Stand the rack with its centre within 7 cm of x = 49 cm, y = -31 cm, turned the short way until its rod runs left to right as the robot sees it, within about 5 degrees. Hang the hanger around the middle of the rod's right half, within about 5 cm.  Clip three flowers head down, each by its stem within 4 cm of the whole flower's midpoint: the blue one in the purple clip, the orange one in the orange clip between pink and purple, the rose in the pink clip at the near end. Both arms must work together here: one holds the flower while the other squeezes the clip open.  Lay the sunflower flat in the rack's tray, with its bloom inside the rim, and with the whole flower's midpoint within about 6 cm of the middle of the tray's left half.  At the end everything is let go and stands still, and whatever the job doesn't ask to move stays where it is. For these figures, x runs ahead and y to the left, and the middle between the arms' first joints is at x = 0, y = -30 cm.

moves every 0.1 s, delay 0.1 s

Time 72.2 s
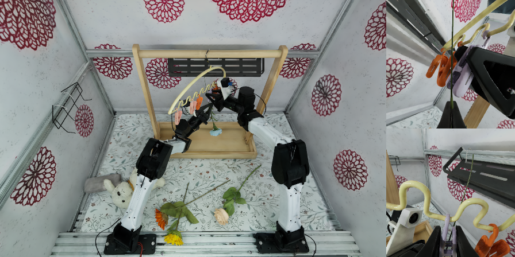C550 R518642423418501558558495582020 L525657420570457557533448421001

L500497499
L500498499
hold
hold
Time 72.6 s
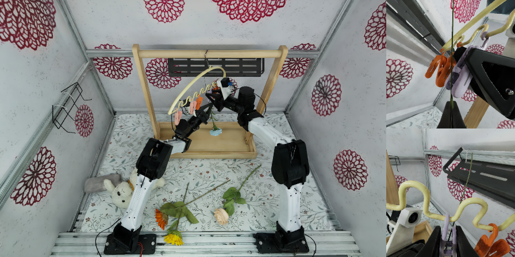C550 R518642423418501558558495582020 L525657419570456557532448421001

L501499499
L503498498
L502498498
L501498499
R500501500
R500503500
R501504501496500502500
R501505501492500505500
R501506502489500508505 L499498500
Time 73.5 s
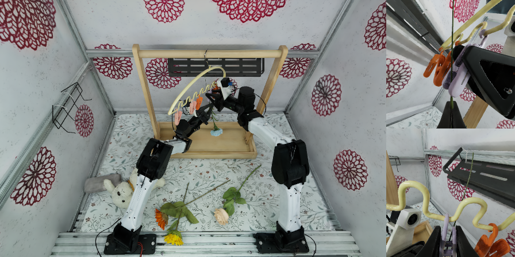C550 R518641423418501558558497582020 L526657419570456557532449420001

R502507502486500509505
R502507503485500510506
R503509503485500510500
R503509504484500510500 L500503501
